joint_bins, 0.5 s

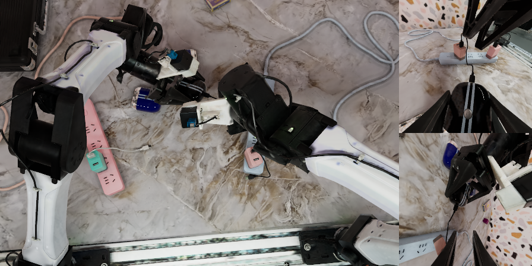R joints 42 87 58 -21 12 -62, 321 -63 140, 62 27 -74, 75 7 66, 27. L joints -23 140 106 -61 66 89, 355 -5 71, -38 -84 -40, -92 37 9, 59. Camera 73 13 813, 24 -3 -97, -9 -100 1

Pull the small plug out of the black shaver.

128 128 128 129 128 128 76 129 127 129 128 132 129 50
